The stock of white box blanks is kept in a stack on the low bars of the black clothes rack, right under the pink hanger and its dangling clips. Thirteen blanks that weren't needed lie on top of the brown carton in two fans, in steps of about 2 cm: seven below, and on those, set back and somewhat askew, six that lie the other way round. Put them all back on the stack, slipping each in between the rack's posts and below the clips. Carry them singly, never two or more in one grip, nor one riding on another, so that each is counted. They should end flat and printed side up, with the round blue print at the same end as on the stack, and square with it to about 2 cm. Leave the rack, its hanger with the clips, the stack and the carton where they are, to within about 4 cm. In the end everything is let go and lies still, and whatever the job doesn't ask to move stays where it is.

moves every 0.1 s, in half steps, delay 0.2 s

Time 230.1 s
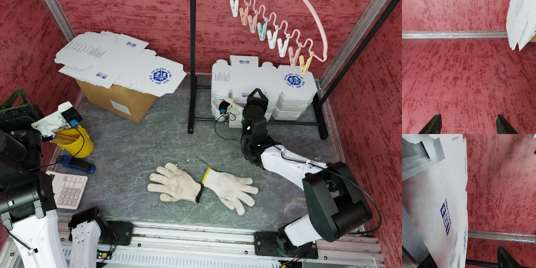C560 R555657380525515596506401514053 L399610340474500597501600500054

R508542489442498505500
R506526485442500507500
R505516481444500509500
R504504474456502507500
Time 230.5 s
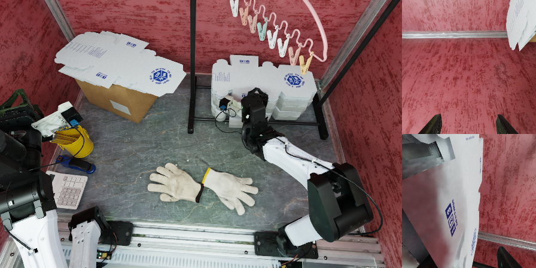C560 R555659382523534591509406533053 L399610340474500597501600500054

R503502466467502505500
R500504449484502499500
R496490437499502496500
R491468428513504496500
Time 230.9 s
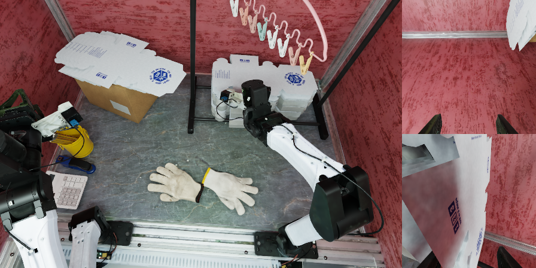C560 R555656381523547585514412545053 L399610340474500597501600500054

R486460425519504493500
R478462438521506493500
R472468449523506494500
R457480463521506493500
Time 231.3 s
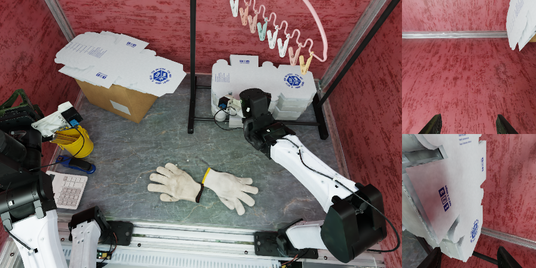C560 R551649370522539589513408537053 L399610340474500597501600500054

R446490471521506495500
R436496482519506495500
R431506489517506495500
R428518495513506494500
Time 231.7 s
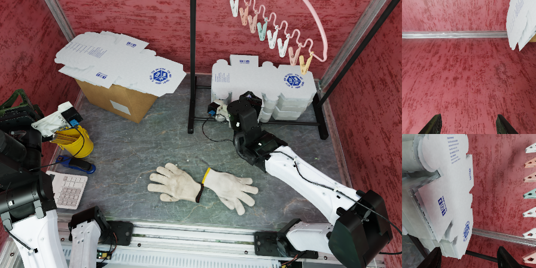C560 R540645366520528594511404526053 L399610340474500597501600500054

R426516494513506494500
R424508496515506496500
R421498498516504499500
R419494497516504499500
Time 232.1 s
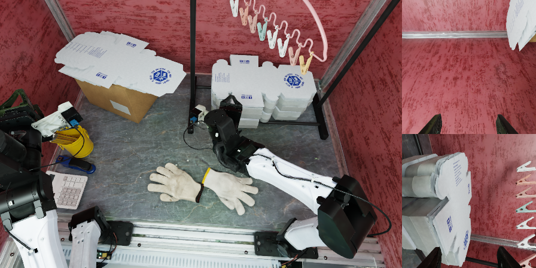C560 R527649365520523595507403522053 L399610340474500597501600500054

R422496496516504499500
R420500495515506496500
R420502493515506494500
R420502493513506494500
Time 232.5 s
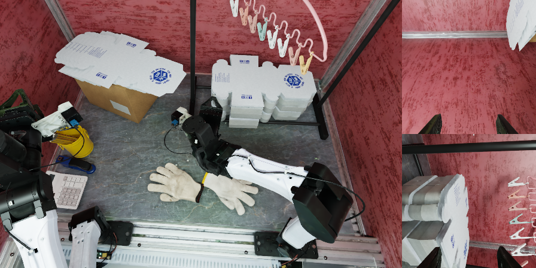C560 R512650365518516597508401514053 L399610340474500597501600500054

R420504491513504492500
R420502493513504492500
R418506493513504492500
R422508494511504492500
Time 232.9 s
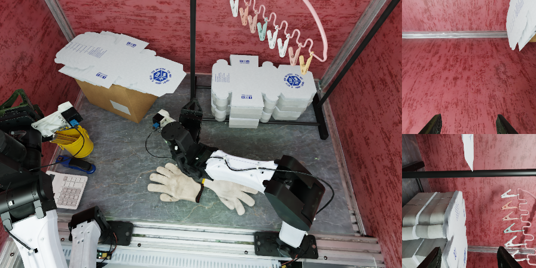C560 R498651364517509598507401507053 L399610340474500597501600500054

R426510494509504491500
R438510498508502491500
R445512503506502491500
R461514516504500490500
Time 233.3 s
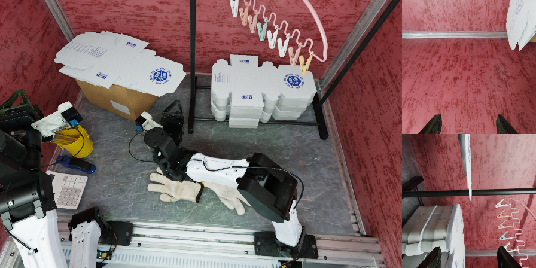C560 R485652365517503599507400501053 L399610340474500597501600500054

R472516526502500490500
R489516543500500490500
R497514554497500491500
R505516547497500491500
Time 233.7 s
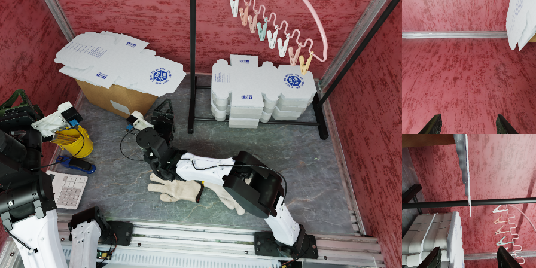C560 R479652367517500599506400499053 L399610340474500597501600500054

R505516543495500491500
R497520534494498489500
R493520531494498489500
R494522527494496487500
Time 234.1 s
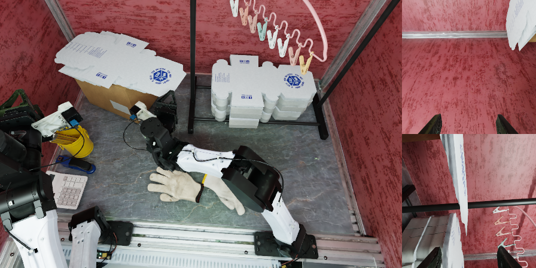C560 R482651375519499598508400497053 L399610340474500597501600500054

R498524526494498487500
R498526524494498487500
R493524517494498487500
R492514511494498489500
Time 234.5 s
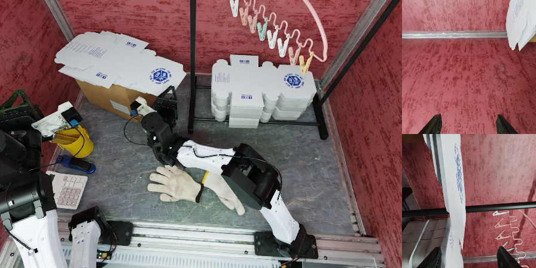C560 R483650379519498598508400497053 L399610340474500597501600500054

R493504507494498489500
R493508505494498489500
R493512503494498489500
R495516503494498489500
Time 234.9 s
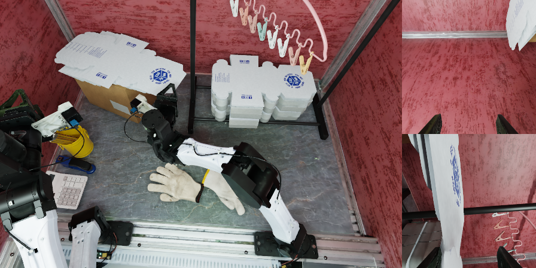C560 R482649380519498598508400497053 L399610340474500597501600500054

R495514503494498489500
R495514503494500489500
R495514503494500489500
R497512504495500491500
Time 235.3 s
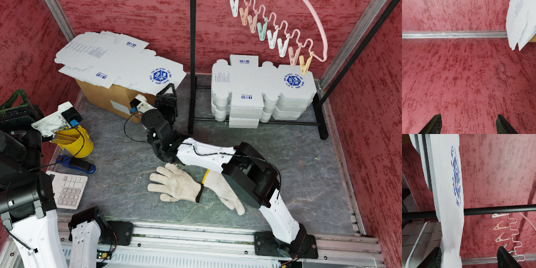C560 R482649380518499598507400498053 L399610340474500597501600500054

R498514502497500493500
R498514502497500495500
R500512502
R500510502
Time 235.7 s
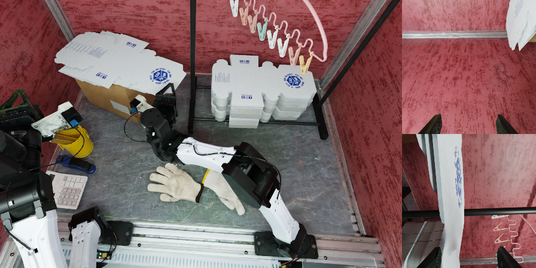C560 R482649380518500598504400499053 L399610340474500597501600500054

hold
hold
hold
hold
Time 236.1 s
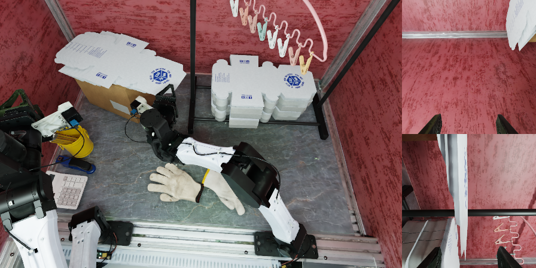C560 R482651380518501598502400500053 L399610340474500597501600500054

R529500499
R559504499498498502500
R587506498495498503500
R602482496498500510500
R598454493505498517500
R591450490505496519500
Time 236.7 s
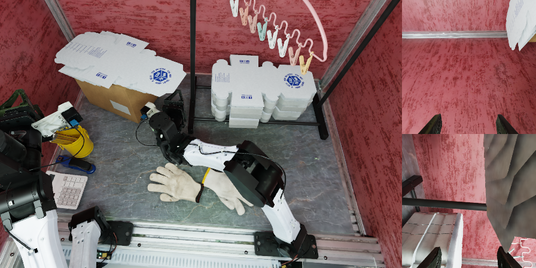C560 R493659381519506598496400507053 L399610340474500597501600500054

R589462490505496517500
R588472492504496515500
R588476492502496514500
R588476492504494515500
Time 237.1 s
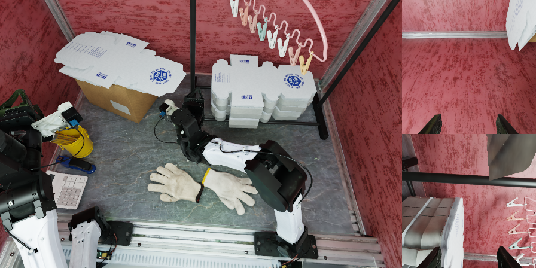C560 R508657381519508598500400508053 L399610340474500597501600500054

R587472490504494515500
R587474490504494515500
R585476489504494513500
R583478489504494513500
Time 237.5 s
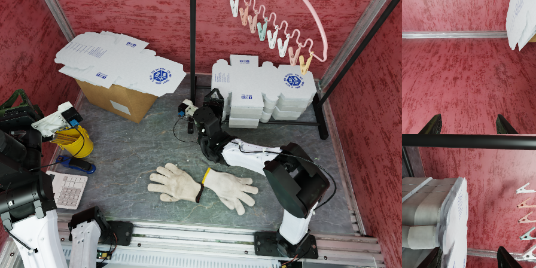C560 R523658382519512597502401512053 L399610340474500597501600500054

R582480491504494513500
R580480491504494513500
R567474486505506507500
R552470480508518501500
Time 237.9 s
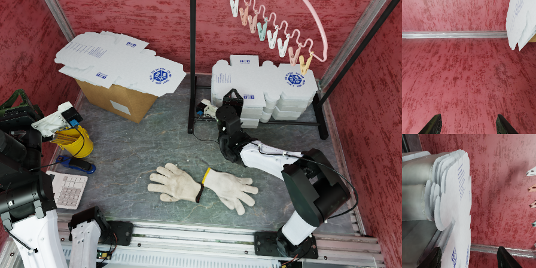C560 R539659382519515597505401515053 L399610340474500597501600500054

R497470481510514500500
R456474483511510498500
R425472486510504500500
R414472494510502500500
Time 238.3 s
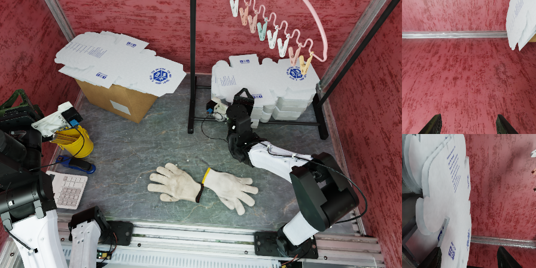C560 R542658380524514596505401513053 L399610340474500597501600500054

R420472495510504500500
R424476494510506500500
R422478494508506499500
R422480494508504499500
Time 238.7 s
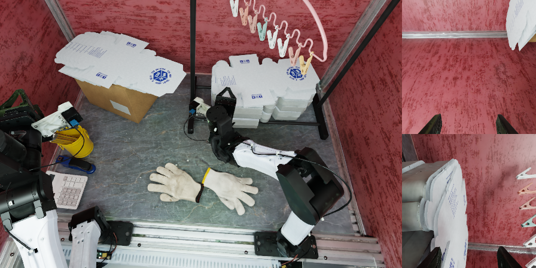C560 R526656381521510597504401509053 L399610340474500597501600500054

R422480494508504499500
R422482492507504497500
R420482491507504497500
R418482491507504497500
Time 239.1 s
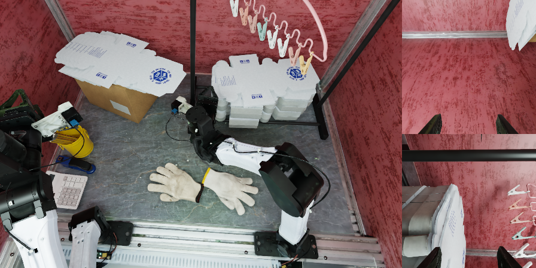C560 R511654381520507598505400506053 L399610340474500597501600500054

R420484491507504497500
R451488492503504496500
R457492491503504496500
R461490492
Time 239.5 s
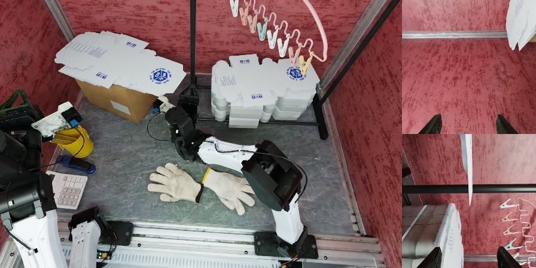C560 R496653381518503598505400503053 L399610340474500597501600500054

R454490495505504497500
R467494491
R471496489
R477492490502502498500
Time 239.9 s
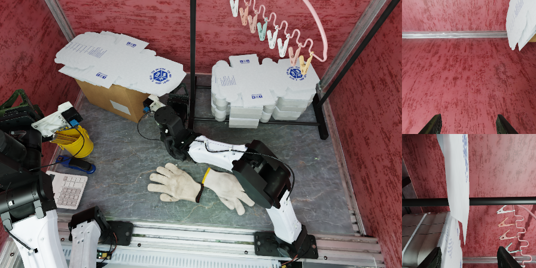C560 R490652382518502598504400502053 L399610340474500597501600500054

R475486492
R475490490
R481494491
R483498491
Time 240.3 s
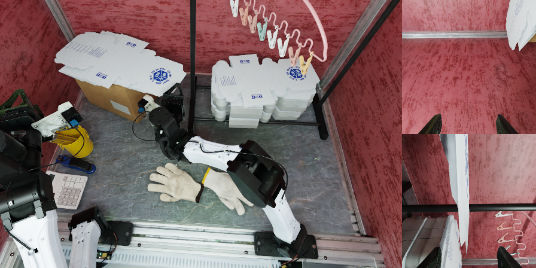C560 R486651382518501598504400500053 L399610340474500597501600500054

R485498492500502498500
R481498491
R482496489
R485496490
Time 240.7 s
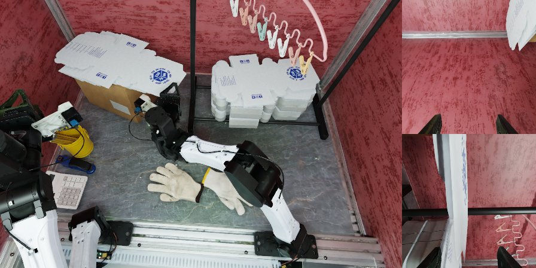C560 R484651382517501598504400500053 L399610340474500597501600500054

R491496491
R497498491
R499498492
R499500492
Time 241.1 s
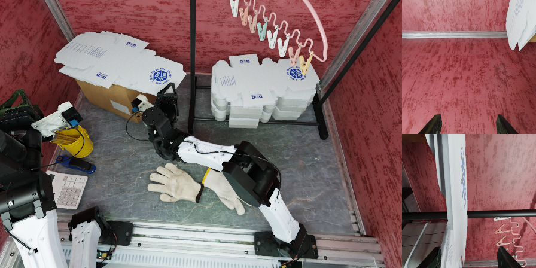C560 R483650382517501599504400500053 L399610340474500597501600500054

R499500492
R497500491
R497500493
R499500496
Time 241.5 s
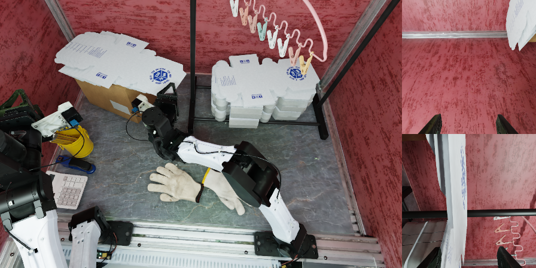C560 R483650381518501598504400500053 L399610340474500597501600500054

hold
hold
hold
R530502501
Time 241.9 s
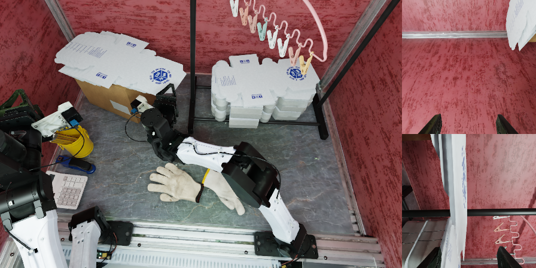C560 R482650380518501598503400500053 L399610340474500597501600500054

R561506502498498502500
R585508499
R601482502498498510500
R603454504505498519500
R597446501506494523500
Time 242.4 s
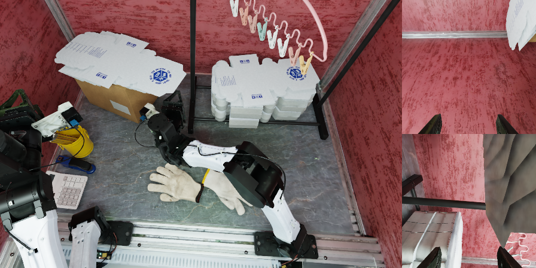C560 R492659380519506598495400507053 L399610340474500597501600500054

R592460496505494521500
R590474496503492517500
R587480498501492516500
R589480498501492516500
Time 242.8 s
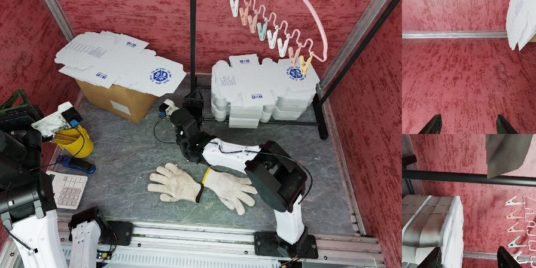C560 R508656381520508598499400508053 L399610340474500597501600500054

R587476498503492517500
R588476496503492517500
R586480496504492515500
R586482496504492515500
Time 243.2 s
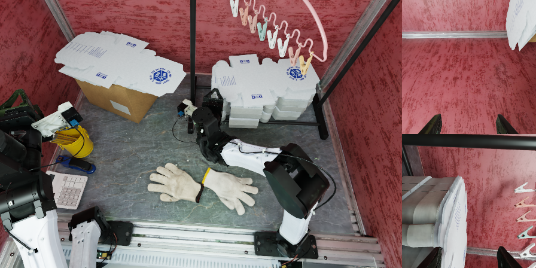C560 R523658381520512597501401512053 L399610340474500597501600500054

R584482495504492515500
R584482495504490515500
R568476491507502509500
R553474484508514503500
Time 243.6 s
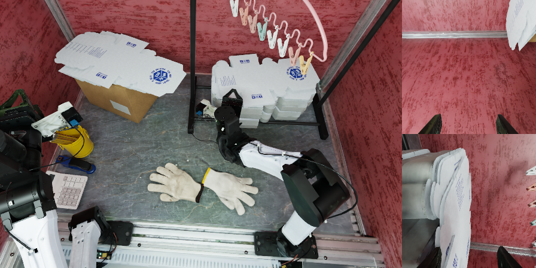C560 R538659381520515597503401514053 L399610340474500597501600500054

R496472485510512504500
R456472487510506502500
R426470492512502504500
R417474499512500504500
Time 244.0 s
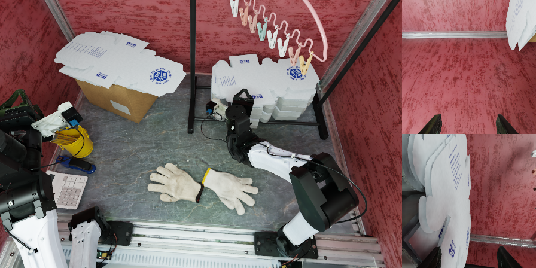C560 R541658380525513596504401513053 L399610340474500597501600500054

R421482499510502502500
R423482498510502502500
R423478498510502504500
R423474500510502504500
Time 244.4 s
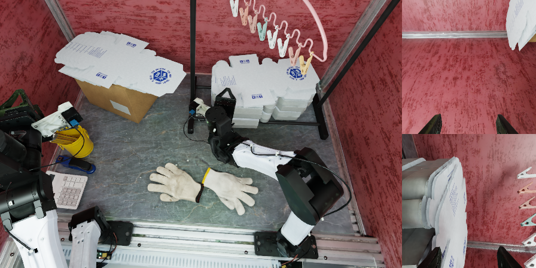C560 R526657380522511597502401510053 L399610340474500597501600500054

R423474500510502504500
R423480500508502501500
R421486498506502499500
R421488498506502499500
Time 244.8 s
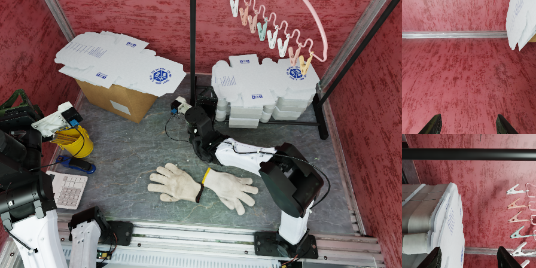C560 R511654381521506598503400506053 L399610340474500597501600500054

R421486498506500499500
R452490498
R458490499
R462490500502502500500
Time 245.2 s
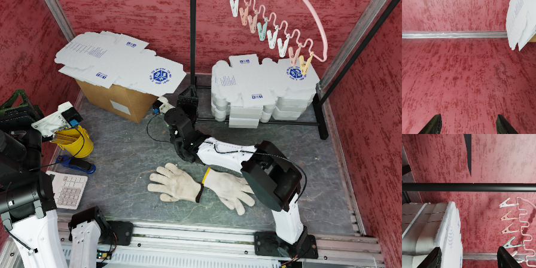C560 R496652380519503598503400503053 L399610340474500597501600500054

R455490503
R468496497502500500500
R472500498
R480500499500500498500
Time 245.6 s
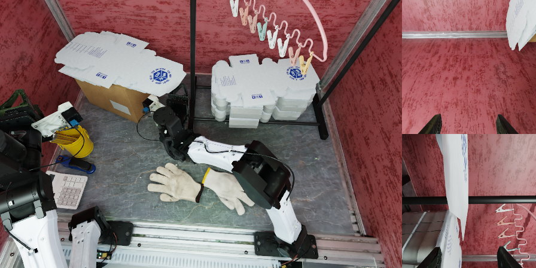C560 R490651381519502598504400501053 L399610340474500597501600500054

R478496500
R478496498502498500500
R482496497
R484498499
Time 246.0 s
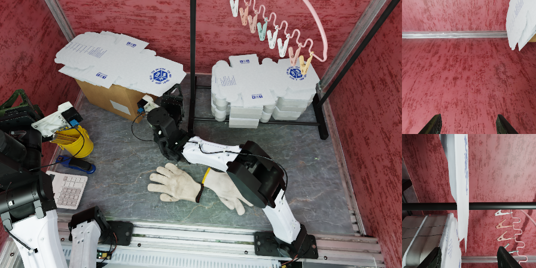C560 R486651381519501598503400501053 L399610340474500597501600500054

R484496499
R482494501
R482494499
R488498498
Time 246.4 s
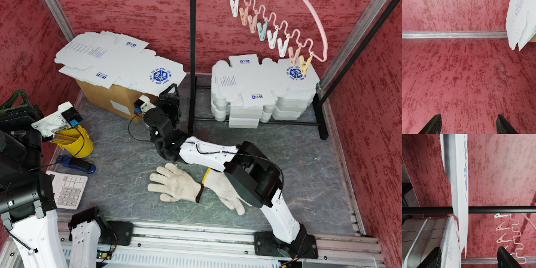C560 R484651381519501598503400500053 L399610340474500597501600500054

R494500499
hold
hold
hold
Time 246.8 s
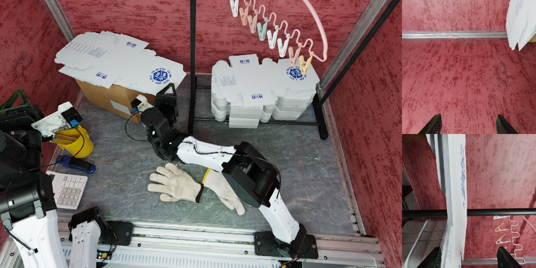C560 R482650381519501598503400500053 L399610340474500597501600500054

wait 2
R529502499
R559506499498498502500
R585508498
R601484500499498508500
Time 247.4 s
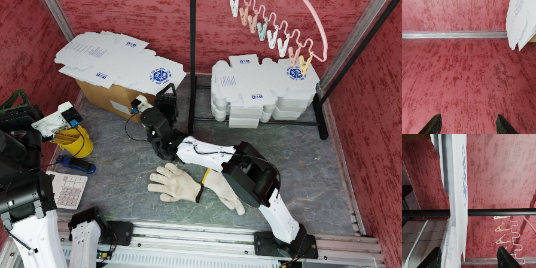C560 R484654380518502598500400502053 L399610340474500597501600500054

R605456503505498519500
R599448502506496523500
R594458497507494521500
R592472496503492517500
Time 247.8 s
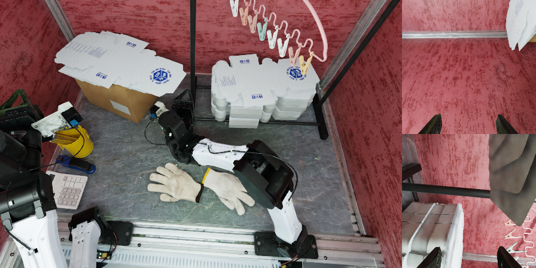C560 R500657381521507598498400507053 L399610340474500597501600500054

R592480496503492517500
R589480498503492517500
R589476498503492517500
R588476496503492517500
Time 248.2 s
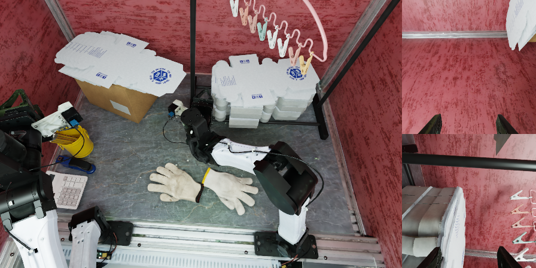C560 R516658381520510597500401510053 L399610340474500597501600500054

R588476494503492517500
R586480494504492515500
R586482494504490515500
R584484493504490513500
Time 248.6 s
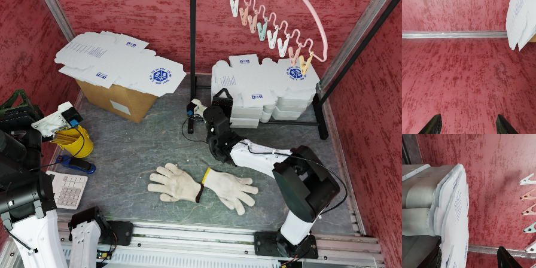C560 R531658381520513597502401513053 L399610340474500597501600500054

R569480489505502509500
R551474484508514503500
R496472485510512502500
R458474485510508502500
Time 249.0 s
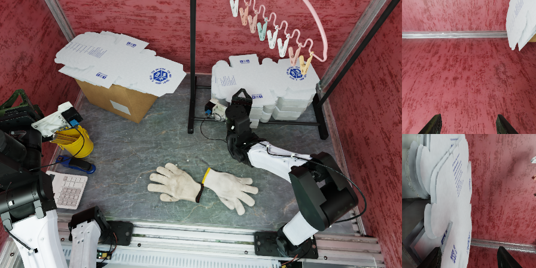C560 R544658382523515596504401514053 L399610340474500597501600500054

R427472490512502502500
R417476497512500504500
R423480500510502502500
R425478498510504502500
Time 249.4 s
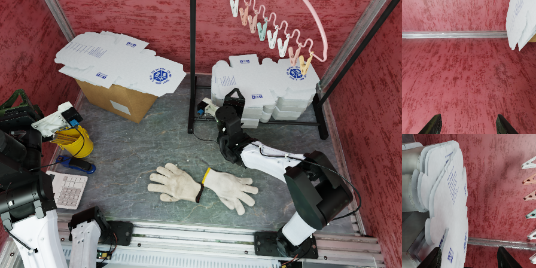C560 R532657380523512597503401511053 L399610340474500597501600500054

R425476498510504504500
R423476498510502504500
R425480498508502501500
R425486498506502499500
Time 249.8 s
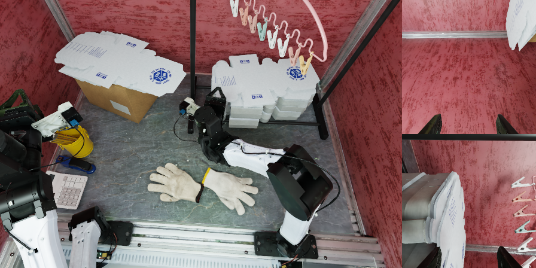C560 R518654380521508597503400508053 L399610340474500597501600500054

R423488498506502499500
R423488498506500499500
R423488498
R454490499
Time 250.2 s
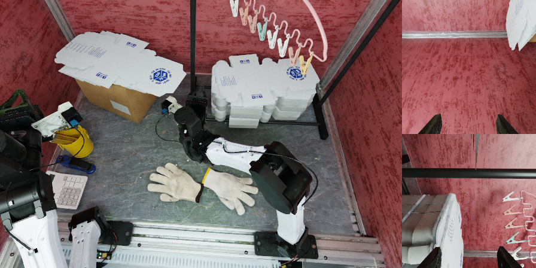C560 R503653381520505598503400504053 L399610340474500597501600500054

R458490497504502499500
R464494498
R457494501504500499500
R468494497
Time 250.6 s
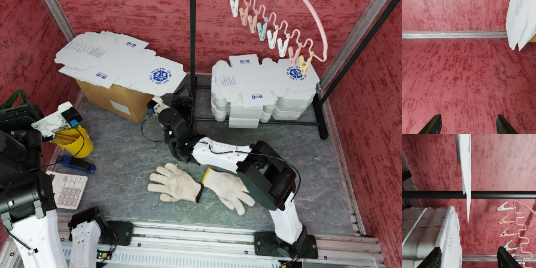C560 R494652381520503598503400502053 L399610340474500597501600500054

R474494496
R480490499
R478490500
R478494498502500502500
